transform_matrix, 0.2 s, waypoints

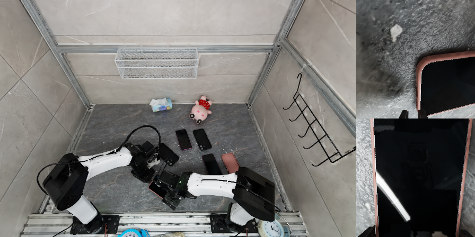R 116 -36 25, 11 21 -97, 84 -54 -2, 72. L 185 90 36, -17 -19 -97, -52 -82 25, 11. Camera -117 -57 888, 64 -1 -77, -1 -100 0
right matrix: 0.524 0.844 0.112 0.116 0.817 -0.536 0.213 -0.036 0.240 -0.020 -0.971 0.025; gripper: 0.072
left matrix: 0.838 -0.520 -0.167 0.185 -0.545 -0.816 -0.194 0.090 -0.035 0.253 -0.967 0.036; gripper: 0.011

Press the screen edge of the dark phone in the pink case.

right matrix: 0.523 0.848 0.091 0.108 0.840 -0.530 0.113 -0.058 0.144 0.017 -0.989 0.006
left matrix: 0.836 -0.523 -0.164 0.185 -0.548 -0.813 -0.197 0.088 -0.031 0.255 -0.967 0.037
